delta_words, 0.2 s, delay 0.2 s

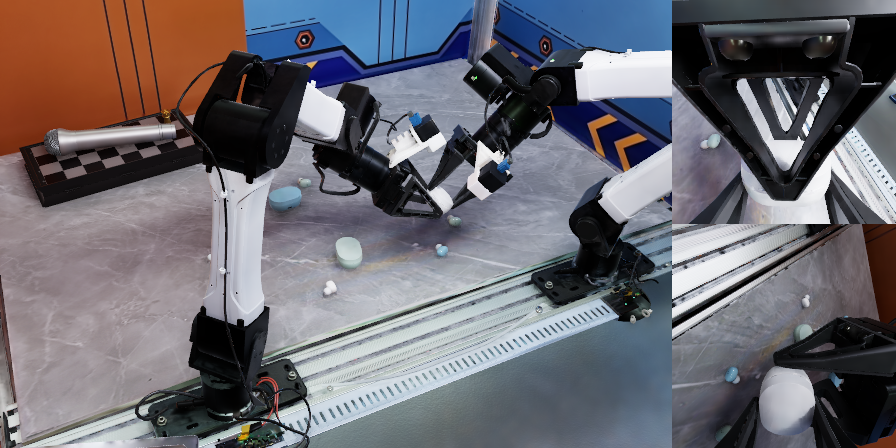R 173 658 930, -65 73 -21, -76 -62 18, 41. L 149 677 924, 86 50 -10, 3 -25 -97, 57. Camera 790, 0 61 79, 100 0 0

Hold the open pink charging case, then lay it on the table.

R right 5 up 6 away 2 cw 5 tipleft 16 close 5 L left 1 ccw 3 tipright 12 close 11
